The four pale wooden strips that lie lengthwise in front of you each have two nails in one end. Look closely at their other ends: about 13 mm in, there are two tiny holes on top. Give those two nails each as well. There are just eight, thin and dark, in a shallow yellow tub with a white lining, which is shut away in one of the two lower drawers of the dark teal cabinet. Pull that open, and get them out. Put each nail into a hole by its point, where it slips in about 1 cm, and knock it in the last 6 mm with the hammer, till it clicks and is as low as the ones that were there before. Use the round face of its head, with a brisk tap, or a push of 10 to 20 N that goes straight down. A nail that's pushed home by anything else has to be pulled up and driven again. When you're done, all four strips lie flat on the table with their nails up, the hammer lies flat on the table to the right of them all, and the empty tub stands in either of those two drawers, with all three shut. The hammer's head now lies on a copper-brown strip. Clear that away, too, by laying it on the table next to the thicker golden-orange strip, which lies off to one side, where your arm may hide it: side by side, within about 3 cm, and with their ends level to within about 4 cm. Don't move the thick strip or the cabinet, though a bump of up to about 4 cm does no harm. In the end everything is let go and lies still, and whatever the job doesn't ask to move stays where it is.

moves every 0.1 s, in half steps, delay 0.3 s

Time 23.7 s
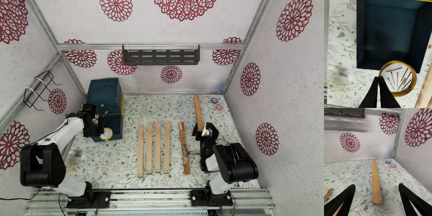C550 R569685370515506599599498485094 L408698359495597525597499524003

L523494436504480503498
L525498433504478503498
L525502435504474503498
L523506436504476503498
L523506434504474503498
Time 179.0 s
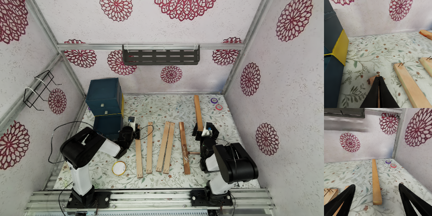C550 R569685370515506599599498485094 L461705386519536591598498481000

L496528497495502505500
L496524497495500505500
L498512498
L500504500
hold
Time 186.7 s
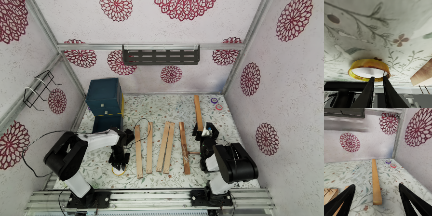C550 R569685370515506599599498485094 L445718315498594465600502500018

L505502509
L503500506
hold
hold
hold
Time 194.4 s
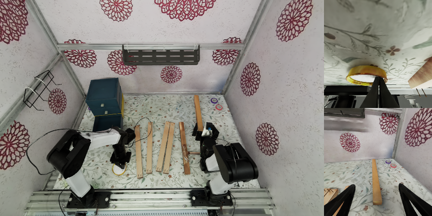C550 R569685370515506599599498485094 L446720318499594466600500498000

L500504502
L500504502
L500504502
L500480502
L500456502
L499426504504500501500
L499400506
L500394516518500498500
L499400520528500500500
L498410532544500502500
L502414547558500502500
L504414563569500499500
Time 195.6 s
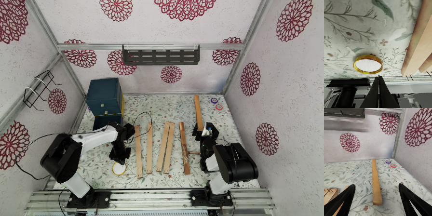C550 R569685370515506599599498485094 L448709321501596472600498498000

L508412576575500496500
L509412584579498496500
L511412586581498495500
L513416588583498495500
L510422590586498493500
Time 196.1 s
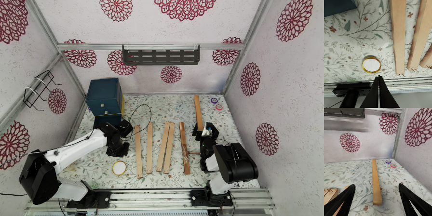C550 R569685370515506599599498485094 L449696329502600506600498494000

L512430594586498493500
L513434601588498491500
L518436607590500490500
L524436610594500488500
L528432613597502487500
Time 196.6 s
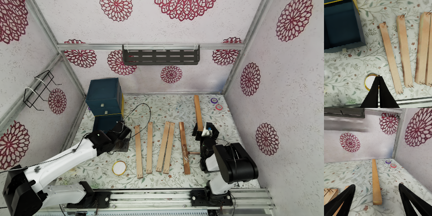C550 R569685370515506599599498485094 L450687343504586551600500492000

L531422615599502483500
L533414613597502481500
L534410611595502480500
L526422596579500482500
L520430579565500482500
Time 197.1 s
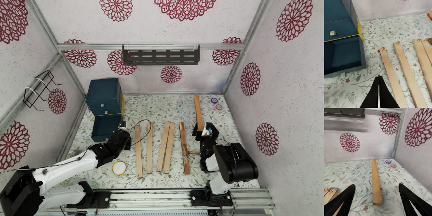C550 R569685370515506599599498485094 L452689357507560580599504488000

L518448563547498482500
L513472552532498484500
L510498546520498486500
L509514541512500487500
L511522538508500489500
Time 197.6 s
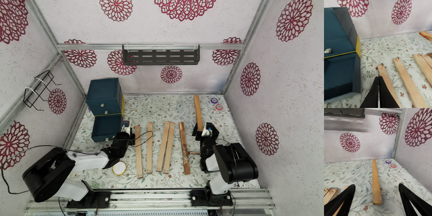C550 R569685370515506599599498485094 L455692370510536593599505488000

L515522538506502487500
L519508539508502487500
L521490541510502485500
L523478539510502483500
L521480539510500483500
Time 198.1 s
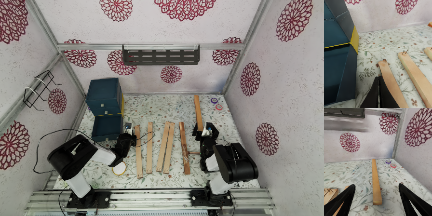C550 R569685370515506599599498485094 L454706373508541591599507489000

L518476533510500485500
L515470526510500485500
L515460524512500485500
L515458524514500486500
L513458524514500488500
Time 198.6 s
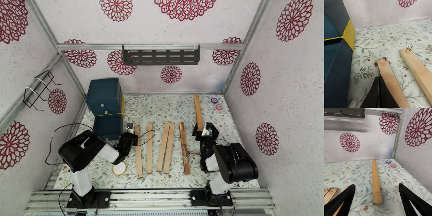C550 R569685370515506599599498485094 L455712376508544590599505488000

L513458524514500488500
L511462522511500489500
L508470513509500491500
L505480507507500495500
L502486502
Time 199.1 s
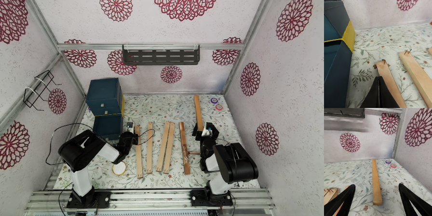C550 R569685370515506599599498485094 L456710378510541591599503488000

L502490502
L500494500
hold
hold
hold
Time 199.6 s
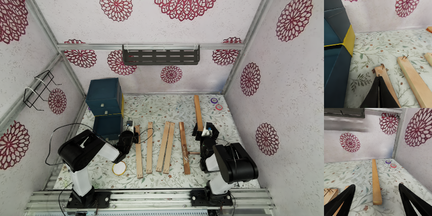C550 R569685370515506599599498485094 L457707379511538592599500488000

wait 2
L499506506
L500508514
L502508516
L504514519
L502524516
L502530516493502505500
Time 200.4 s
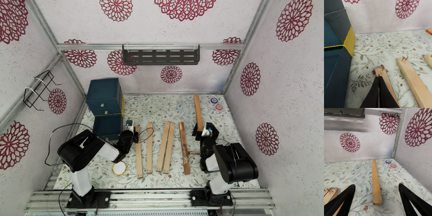C550 R569685370515506599599498485094 L457706380511537592599499489000

L501528510493502505500
L503524510495502505500
L501530506493502505500
L499532506493502507500
L500530502493502507500
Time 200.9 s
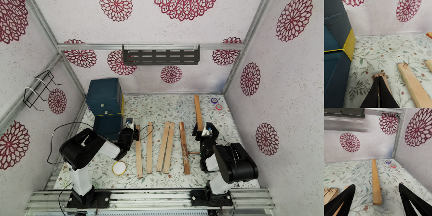C550 R569685370515506599599498485094 L457705384510535593599498490000

L500526500493502507500
L500526500493502507500
L500528498493502507500
L500528498493502507500
L498526498493502505500
L498518498495502505500
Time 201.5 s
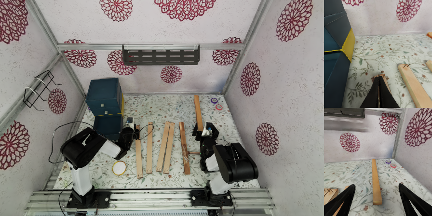C550 R569685370515506599599498485094 L457705385510535593599497490000

L498508500
hold
hold
hold
L500504502
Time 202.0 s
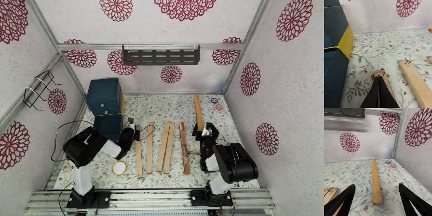C550 R569685370515506599599498485094 L458709385511538592599500488000

L501504504
L501504506
L503502508
L501504508
L501504506
L501506504
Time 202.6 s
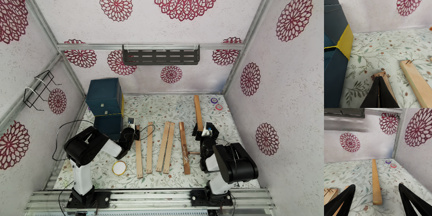C550 R569685370515506599599498485094 L458710385511539592599501488000

L502502502
L502504502
L502506500
L502512500
L500512500
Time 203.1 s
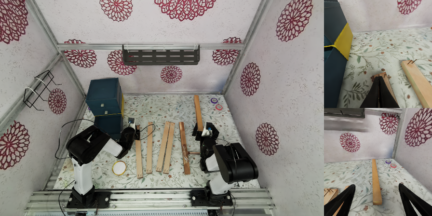C550 R569685370515506599599498485094 L458711386510539592599501489000

L502504500
hold
hold
hold
hold
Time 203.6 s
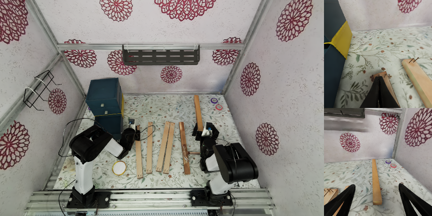C550 R569685370515506599599498485094 L458713386510539592599501488000

L500500498502500498514
L500500498500500498509
L500500498500500498505
hold
hold
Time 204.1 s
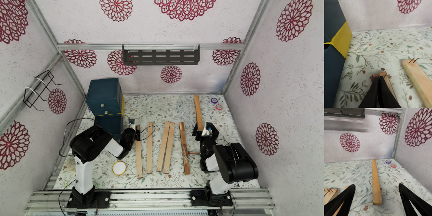C550 R569685370515506599599498485094 L458713387511538592599500488008

hold
hold
hold
L497494490
L496486481
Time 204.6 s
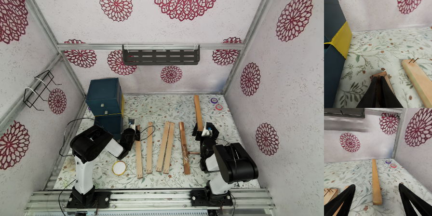C550 R569685370515506599599498485094 L458713386511538592599500488008

L497470473
L497454473
L501430474
L502416472
L495432445488496502500
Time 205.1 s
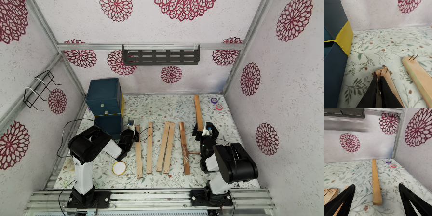C550 R569685370515506599599498485094 L456713384511539592599500488007

L488456422473496507500
L479488380450496512500
L471514351433494515500
L462534328423492518500
L454540316417492521500
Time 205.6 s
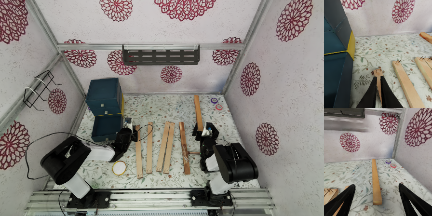C550 R569685370515506599599498485094 L458696376514540591599497486007

L450536316416490523500
L448526312416490523500
L449526320420490522500
L446524327425490520500
L449532368441490516500
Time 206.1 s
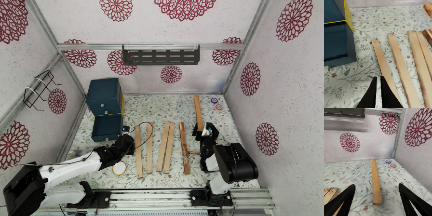C550 R569685370515506599599498485094 L457697346513573568599496486007

L456536403458490513500
L467544441475492509500
L475556462485494508500
L483540478491496507500
L493518489
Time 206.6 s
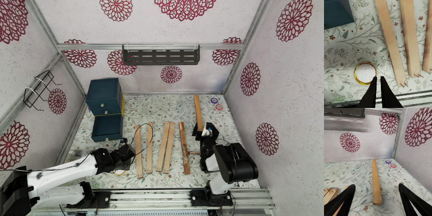C550 R569685370515506599599498485094 L452704322506592538599498489007

L501498496
L497496496
L493496493
L493498493
L493498493
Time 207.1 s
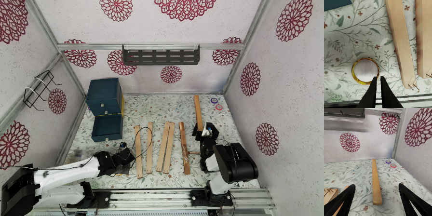C550 R569685370515506599599498485094 L450710319503594533600500492007

L493498495
L492496497
L496496499
L498496502
L500496502
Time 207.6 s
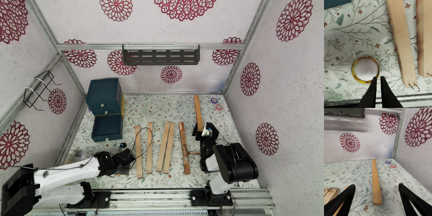C550 R569685370515506599599498485094 L450710318502595532600501492007

L502496502
L501496504
L501498504
L501498504
L501498504
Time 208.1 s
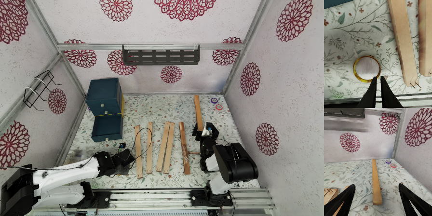C550 R569685370515506599599498485094 L449710318501595532600501492007

L501498504
L501498504
L501498504
L502498502
L502498502
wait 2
L504512503500502498506
L505526505500502498506
L504526503
L498536498
L495538495
L493540495495502505500
L491538493495502505500
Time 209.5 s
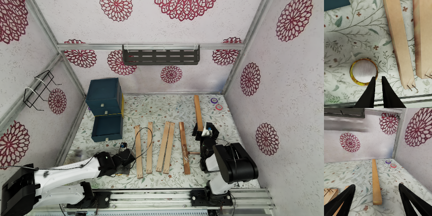C550 R569685370515506599599498485094 L451710319504594534600499491013

L493536493
L491530493
L491532493
L489532492
L487532490495502505500
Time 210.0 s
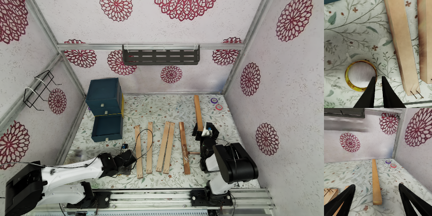C550 R569685370515506599599498485094 L452714320504594534600499491013

L487526490495502505500
L489520490
L489518490495502505500
L487520490495502505500
L485520490495502505500
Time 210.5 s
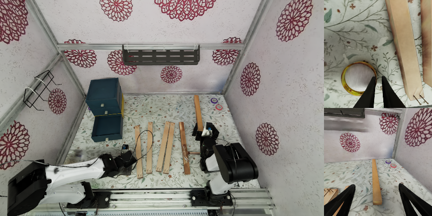C550 R569685370515506599599498485094 L452717320505594535600498491013

L487516490495502505500
L489512492
L495506495
hold
hold
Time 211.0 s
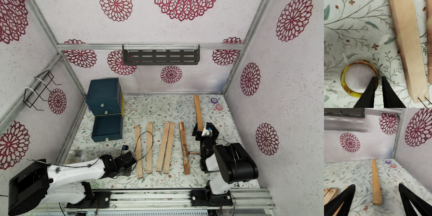C550 R569685370515506599599498485094 L451719319503594534600500491013

hold
R500500500500500500460 L500500498500498500488
R500500500500500500460 L500500498500500500488
R500500500500500500474
R500500500500500500495
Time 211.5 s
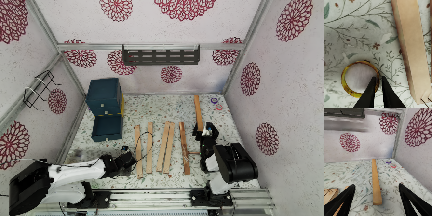C550 R569685370515506599599498485085 L451719319502594533600501490008

hold
hold
hold
hold
hold
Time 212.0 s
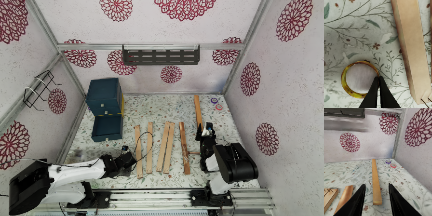C550 R569685370515506599599498485050 L450719319502594533600501490003

hold
L500480500
L500458500
L498428512500496498499
L499404526503494496499
L484398560501488496499
L461406584498484500499
R497500494491490493500 L448412602497482504499
R494500485484480486500 L450418606496486503499
R486500470467460471500 L454436607496492503499
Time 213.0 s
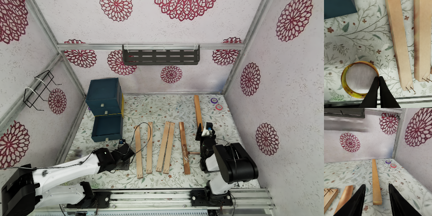C550 R569685370515506599599498485050 L449705325502594534600499498003

R477516459453444459500 L456450605496496501499
R466540449434430451500 L458472605498500502499
R454562448420420447500 L459484610
R447576441410416446500 L461490614502506500499
R443578426408412448500 L464490618504506499499
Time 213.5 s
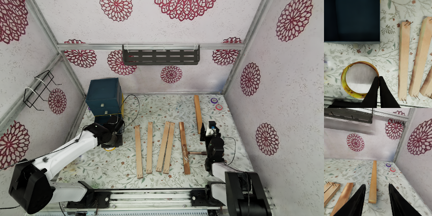C550 R570676366504509600599484498050 L437692347495595532599500515003

R443572414410410448500 L473488611506506497499
R448562404414410450500 L479488600509506495499
R451558399417412453500 L485490585508508497499
R458554394421416453500 L488492577508508497499
R464556394436424463500 L491496571508508497499
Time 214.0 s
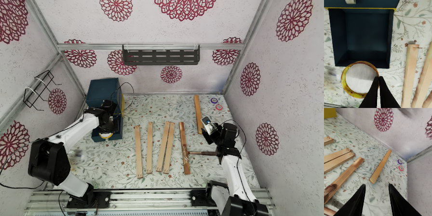C550 R566678362475553581578461549050 L427693366493596528598502518003

R471560399449432471500 L489500565508506497499
R480572405464440481500 L493510552508504497499
R483574417476444487500 L498516542508504497499
R483574427485450494500 L502522534508504497499
R485578429486454498500 L502530529508504497499
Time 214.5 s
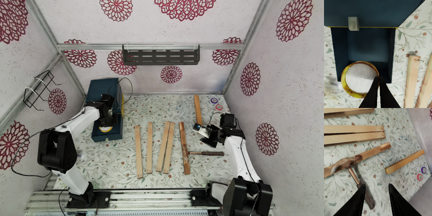C550 R561686351466584542538471588050 L424695376493596528599502517003

R486552450490466501500 L501546522506504497499
R486526468495478505500 L501554520506502497499
R486506482497486506500 L501558524506502497499
R486504484497492508500 L502556529508502497499
R486504482493494507500 L502552531508502497499
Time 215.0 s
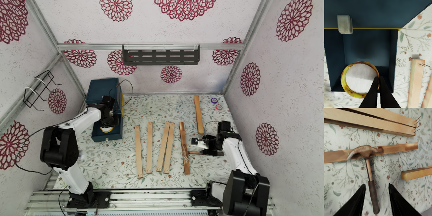C550 R559698341463589526512476596050 L424701378494596529599502516003

R486506480493496509500 L502552531510502497499
R488504482493498507500 L500540528510502497499
R490506483493498507500 L501532526508502497499
R494504487494500503500 L501524526508502497499
R497502492 L501522526508502497499
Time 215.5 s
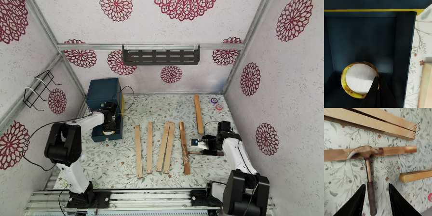C550 R559698341461588527508474596050 L424712378494596528599502516003

R499502496 L501518520506502499499
L500510518506502499499
L500504518506502499499
L500502516506502499499
L500502514
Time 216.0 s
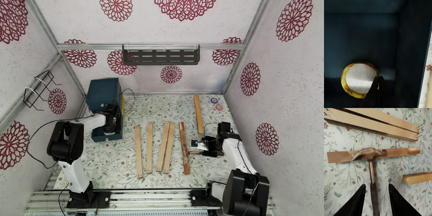C550 R558698339459588524508477597050 L424717379494595529599501516003

L500502514
L500502512
L499504508
L499502506
hold
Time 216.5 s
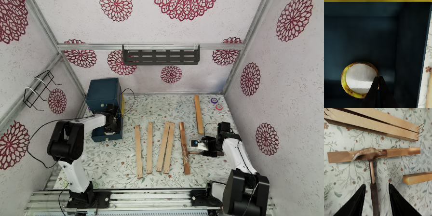C550 R558699339459588524508477597050 L424717381495595532599501515003

hold
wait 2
L500498500500500500514
L500498500500500500510
L500494500500500500507
L500492500
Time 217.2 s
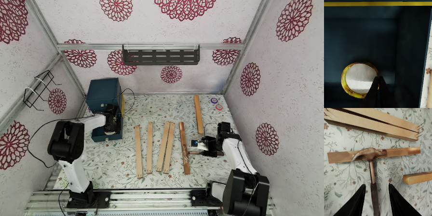C550 R558699339459588524508477597050 L424717382495595532599500515004

L500478498
L500464498
L501446494
L503428494
L504410486
L505398478
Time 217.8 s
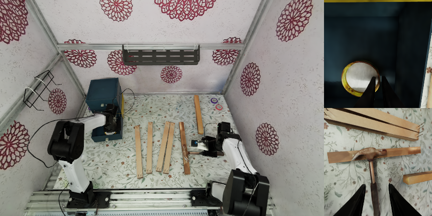C550 R558699339460588524508478597050 L424717381495595531599501515013

L508398469510500499500
L507406461514500502500
L510414441524500503500
L510424421533498506500
L509452402547496508500
